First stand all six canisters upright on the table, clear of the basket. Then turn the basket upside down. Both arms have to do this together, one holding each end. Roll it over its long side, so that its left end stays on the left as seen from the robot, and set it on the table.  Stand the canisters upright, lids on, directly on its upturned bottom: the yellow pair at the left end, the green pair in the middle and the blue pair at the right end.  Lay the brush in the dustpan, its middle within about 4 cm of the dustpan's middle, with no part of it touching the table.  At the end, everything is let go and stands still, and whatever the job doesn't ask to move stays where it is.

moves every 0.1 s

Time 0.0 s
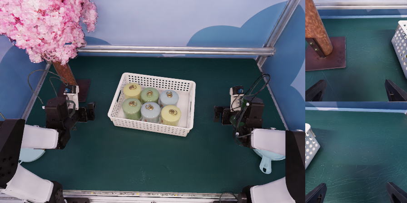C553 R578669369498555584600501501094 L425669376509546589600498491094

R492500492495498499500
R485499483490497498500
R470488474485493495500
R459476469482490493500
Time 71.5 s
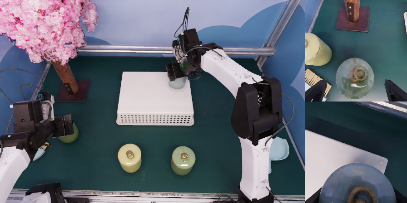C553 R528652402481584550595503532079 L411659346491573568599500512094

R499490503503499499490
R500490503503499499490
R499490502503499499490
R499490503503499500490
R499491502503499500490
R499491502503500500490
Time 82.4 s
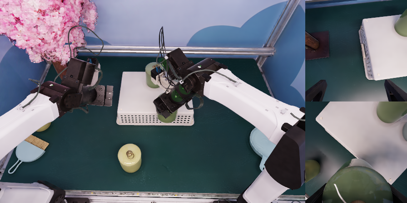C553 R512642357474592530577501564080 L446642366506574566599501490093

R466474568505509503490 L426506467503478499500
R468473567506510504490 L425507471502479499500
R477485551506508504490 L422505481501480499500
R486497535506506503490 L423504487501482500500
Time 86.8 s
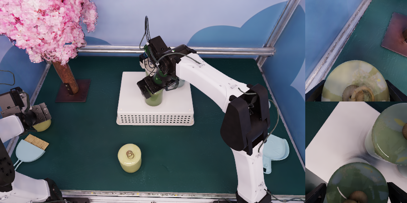C553 R501646379476590535583501556093 L377672362468573561589501546083

R508458491495500496500 L500501501500500500460
R513458488495502496500 L501502501499500500460
R519468485492504495500 L501503500499500499460
R542490480490510494500 L499486502501500500460
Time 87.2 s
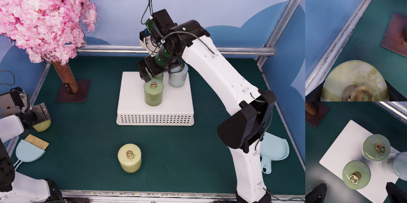C553 R502624379472587541584501555093 L377672362469573560589501546080

R561503482489516494500 L498470505502500501490
R580520485489520494500 L515455502503504502490
R585514493493522497500 L530441502506507503490
R583511497497521499500 L551439498508512504490
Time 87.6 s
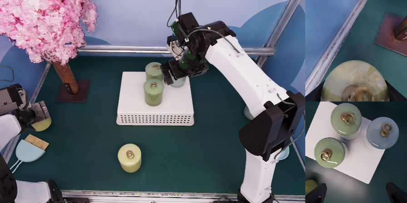C553 R526628374484592536593502536093 L384663359472574561591501541080

R578511502499520499500 L564446496506515503490
R576516502498519499500 L570456493504515502490
R575519501497519499500 L570462492503514501490
R576519500497518499500 L570463502504513500490
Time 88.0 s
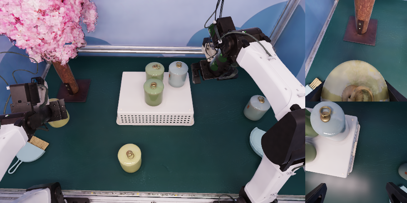C553 R553632374493592538599502512093 L409651356486573567598501518080

R575518499497518499500 L569459512506512499490
R574517499497517500500 L567460529507512498490
R573517498497516500500 L566462540508512498490
R573518498496515500500 L561469553507512498490
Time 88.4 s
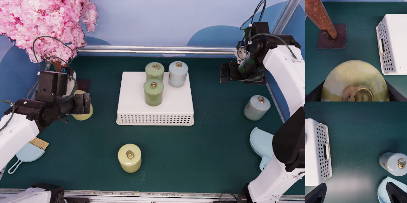C553 R580636375503593537599501487093 L433644361502573568600500497080

R572520497496515500500 L559472561507512498490
R571522499496515500500 L557471568509513498490
R571527501495515501500 L559469572511514497490
R556543502494511501500 L561468572511516497490
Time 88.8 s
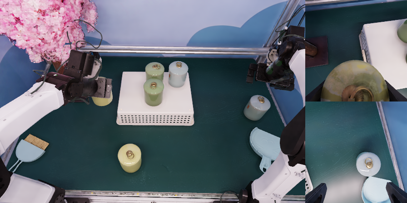C553 R605640373512593536594501466093 L450643378511576565599500483080

R541552504495507501500 L563469571511518497490
R518552501496502502500 L563469570511518497490
R503550497495499502500 L562470568510518497490
R498536497496498502500 L550482552509514497490
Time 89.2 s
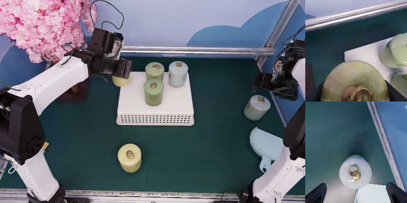C553 R613652373514594533592500460093 L468639399523572565594500467080

R497522499497497502500 L537495537509511498490
R498514500497497502500 L522505519507506499490
R497514498496498502500 L515506515507504498490
R496515496495498502500 L512506513507502498490
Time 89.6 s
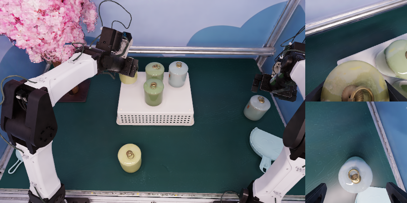C553 R614653374515593534592500460093 L473643403526573563592501461080

R496515496495498502500 L511510510506502498490
R497514495495498502500 L509513508504501499490
R497510495496498502500 L509514507502501499490
R497506495497499502500 L509511507502501499490
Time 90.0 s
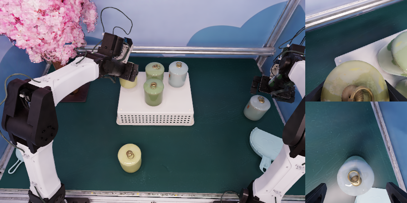C553 R613656374513594532592500462093 L473649402525575561592501461080

R497503496 L509508507502501499490
R498502497 L509503507503501499490
R499502498 L509500507504501498490
R499501499 L509499507504501498490
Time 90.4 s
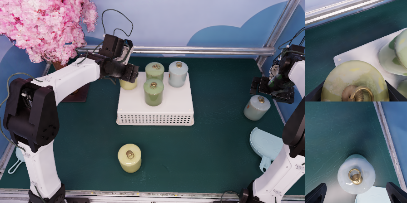C553 R613657373512595530593501462093 L473651402525576560592501461080

L509499507504501498490
L509499507504501498490
L509499507504501498490
L508499507503501499490
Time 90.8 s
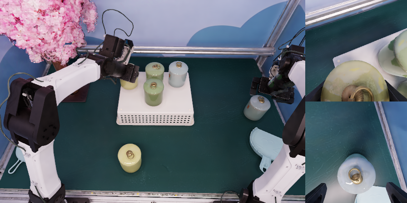C553 R613657373512595530593501462093 L473651403526575561592501461080

L507499505503501499490
L504499503
L502499502
hold
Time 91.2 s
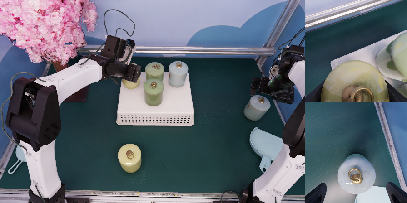C553 R613657373512595530593501462093 L475651404527574562592501460080

hold
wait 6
R502508503501500499500 L499503501
R503515507 L499507501
R503526506 L499508501
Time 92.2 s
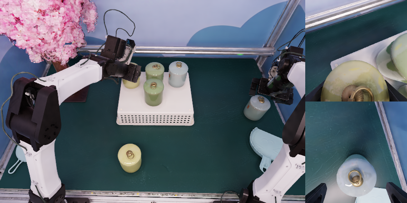C553 R613660373512595530593501462093 L475651404527573563592501460080

R502532506502500499500 L499508499
R502532503 L499508498498500501515
R502529504503500499500 L498508497498500501515
R503516506503500499500 L498509496497500501513
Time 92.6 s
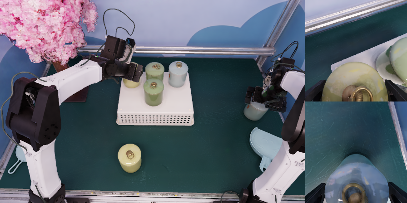C553 R612671372511595528593501462093 L476650406528570565592501460093

R502507507503500499500 L496513493495500502500
R502498506503500499491 L495505490493500503500
R501495504502500499491 L494495489492500503500
R501495503502500499460 L495476489492500503500
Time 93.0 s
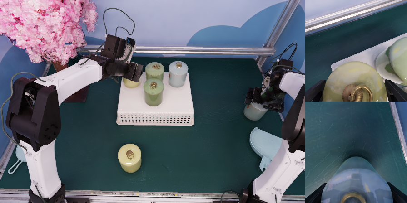C553 R613672373511595529593501462082 L476648405528572564592501460093

R501493502502500499460 L495458490494500503500
R501494502501500499460 L496450487494500502500
R501494501501500499460 L495453481493500503500
R502478503502500499460 L496477457489505506500
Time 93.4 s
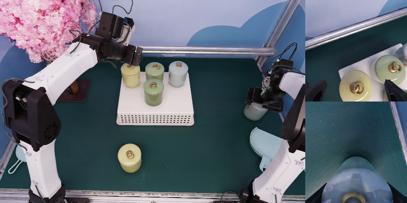C553 R613672372511595529593501462080 L476628406529568567591501460093

R502462505504500498490 L499498436485510508500
R484449507505495498490 L500519414482514511500
R466438511508490497490 L501523406483516511500
R442436511509484497490 L500524404484516511500
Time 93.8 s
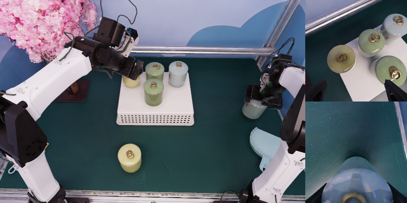C553 R606666373508596526595501467080 L478630384531578555585503447093

R427437509509480498490 L499524406485516511500
R423441507509479498490 L498525408485516511500
R425446504508480499490 L497527408485516511500
R426448503507481500490 L496528409485515512500
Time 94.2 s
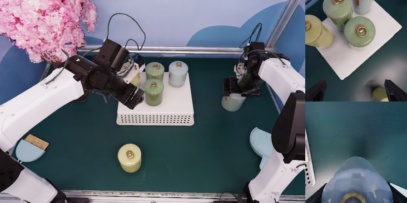C553 R580655375502596529600501492080 L480635358533585541574504433093

R426448502508481500490 L495528409485515512500
R425446503508481501490 L494527410485514512500
R425448502508481501490 L493527412486513512500
R425451502507481501490 L491537428488509510500
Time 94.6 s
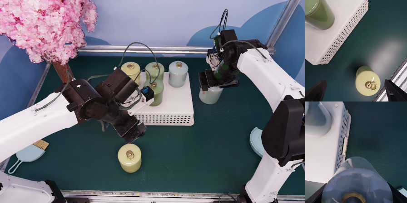C553 R554643376494595532599501517080 L483641331533591526558502418093

R426458502505481501490 L489548445490505509500
R430469503504483501490 L485550467492501508500
R434475504504484502490 L486544483494498507500
R458494505505490502490 L489524494497497504500
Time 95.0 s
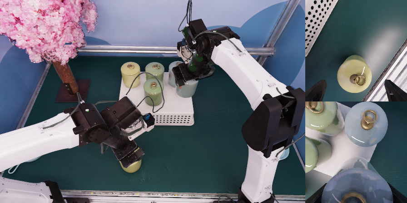C553 R531637378487594531593501536080 L481655320528594518553500415093

R478509506506495502490 L492511496498497502500
R493515505505499502490 L492505497499497502500
R500509507506500502490 L490506495498497504500
R498497511509500503490 L488507494497497505500
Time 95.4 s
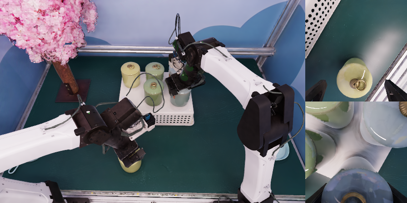C553 R527648376488596525592502540080 L482656321530593520554500416093

R497493512510500504490 L487507493497498505500
R499491509508500503490 L487507493497498505500
R500489507507500502490 L489505494497499504500
R501491505505500501490 L493501496
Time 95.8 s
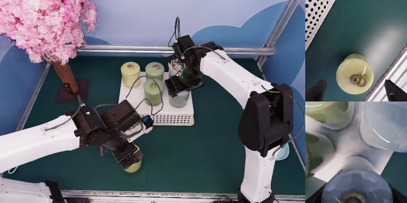C553 R527651376487596526592502540080 L479658320526595518555500417093

R502493504504500501490 L497500498
R502493503504500501490
R502493503504500501490
R501493503504500501490
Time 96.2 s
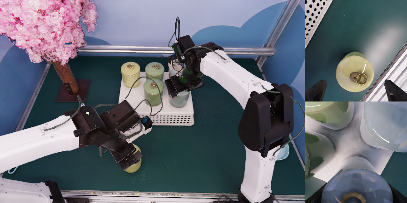C553 R527651376487596526592502540080 L479658319525595517555500417093

R502493504504500501490
R502492504504500501490
R501493504503500501490
R501493503503500500490
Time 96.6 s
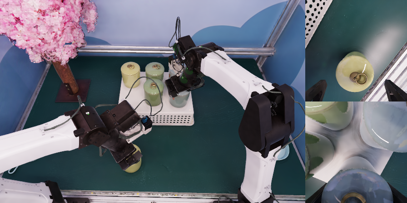C553 R527651377487595527592502540080 L479658319525595517555500417093

R501493503
R500493502
R500493502
R500493502
R500493502
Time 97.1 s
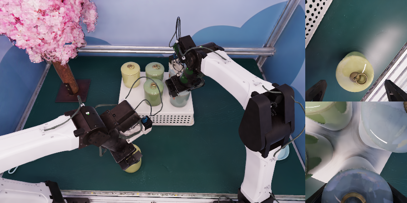C553 R528651377487595528592501540080 L479658319525595517555500417093

R499493501
R499493501
R499494501
R499495501
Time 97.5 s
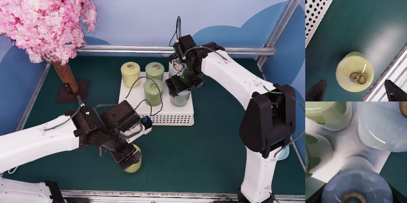C553 R528650377487595528592500540080 L479658319525595517555500417093

R499496501
R499498501
R499499501
R499498501
R499498501
R499499501
R499499501
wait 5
R499506501 L502507502501500499500
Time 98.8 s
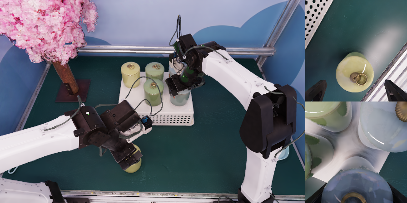C553 R528649377487595529592500540080 L479658320526595517555500417093

R499511501 L504515503
R500512500 L503526503
R501513498 L500535501
R502512496498500499515 L498539500
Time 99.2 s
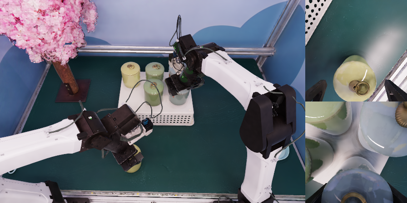C553 R527650378486594531592500540080 L480663320527594519555500417093

R502509495498500500515 L499539500
R503510494497500499514 L499528500
R505514490494500498500 L499518499499500501500
R506508487492500496500 L499509500499500501492
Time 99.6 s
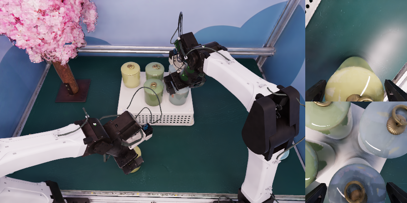C553 R527647379484592535592501540093 L480669320527594519555500417092

R507499485490500496500 L497508499499500502492
R507480486490500496500 L496507498499500503460
R506466487491500496500 L496507498498500503460
R508464488492500496500 L496507497498500503460
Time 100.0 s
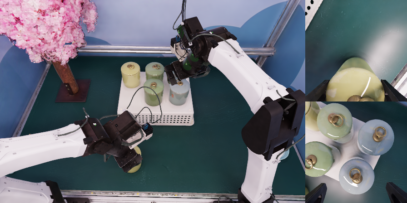C553 R527630380482590539592501540093 L480669320528594519555501417080

R510474487490500495500 L495507496498500503460
R529500475492506496500 L496493497498500503460
R545521464495512497500 L497479498499500502490
R563536449497516498500 L494460512499497501490
